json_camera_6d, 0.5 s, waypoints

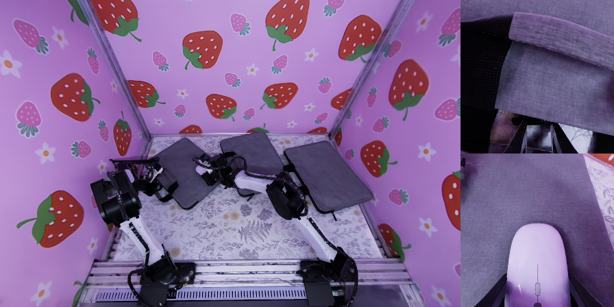R -120 102 1000, -58 1 82, 66 -58 47, 58. L -367 170 984, 35 23 91, 85 34 -41, 25. Camera 879, -1 -64 -77
{"right": {"position": [-0.120, 0.102, 1.000], "rotation": [-0.478, -0.813, -0.333, 0.661, -0.582, 0.473], "gripper": 0.058}, "left": {"position": [-0.367, 0.170, 0.984], "rotation": [0.406, -0.911, 0.076, 0.846, 0.343, -0.409], "gripper": 0.025}}

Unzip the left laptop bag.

{"right": {"position": [-0.118, 0.113, 1.008], "rotation": [-0.498, -0.811, -0.306, 0.655, -0.583, 0.481], "gripper": 0.052}, "left": {"position": [-0.391, 0.158, 0.988], "rotation": [0.425, -0.901, 0.092, 0.861, 0.371, -0.347], "gripper": 0.024}}
